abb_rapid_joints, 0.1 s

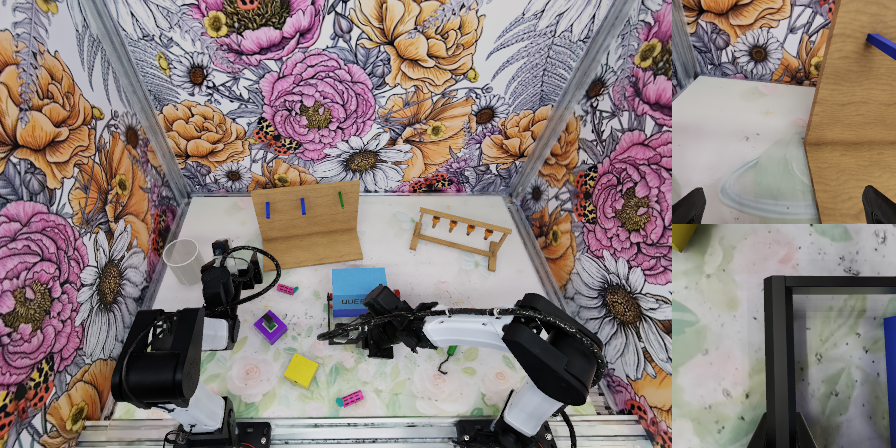R joints 50 98 46 -10 -12 -39, 210 -2 18, 15 49 -86, 99 0 17, 13. L joints 2 91 21 56 -1 -5, 397 319 120, 97 6 -24, 8 -99 7, 93. Camera -134 67 880, 65 -1 -76, -1 -100 0
T_ROB_R: MoveAbsJ [49.5,97.9,45.6,-9.7,-12.2,-39.1], vmax, fine, tool0;
T_ROB_R: g_MoveTo 13.4;
T_ROB_L: MoveAbsJ [2.1,90.9,21.1,55.8,-1.3,-4.7], vmax, fine, tool0;
T_ROB_L: g_MoveTo 93.0;

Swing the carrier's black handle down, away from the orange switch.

T_ROB_R: MoveAbsJ [49.4,97.8,45.8,-9.9,-12.7,-39.2], vmax, fine, tool0;
T_ROB_R: g_MoveTo 12.0;
